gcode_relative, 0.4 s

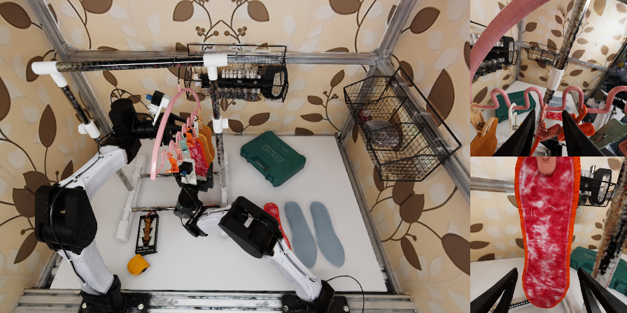R 416 72 193, 97 -19 13, -20 -98 2, 87. L 415 84 368, 4 -100 0, -96 -4 26, 41. Camera -120 -65 887, 64 1 -77, 1 -100 0

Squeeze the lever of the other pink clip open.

T1 G91 G1 X10.6 Y-1.7 Z-0.5 A0.0 B0.0 C0.0 S87.8
T2 G91 G1 X1.3 Y-6.7 Z-6.0 A0.3 B-6.5 C0.2 S40.3
